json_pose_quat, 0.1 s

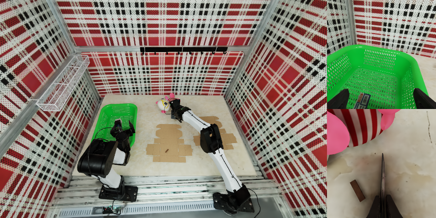R 563 -10 16, 61 -2 -79, 2 -100 5, 7. L 359 358 132, 93 35 -8, 36 -93 9, 87. Camera -119 70 855, 66 3 -75, 7 -100 2
{"right": {"position": [0.563, -0.010, 0.016], "rotation": [0.019, 0.947, 0.019, 0.320], "gripper": 0.007}, "left": {"position": [0.359, 0.358, 0.132], "rotation": [0.093, -0.716, -0.164, -0.672], "gripper": 0.087}}

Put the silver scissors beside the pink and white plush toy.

{"right": {"position": [0.573, -0.006, 0.017], "rotation": [0.004, 0.943, 0.010, 0.332], "gripper": 0.000}}
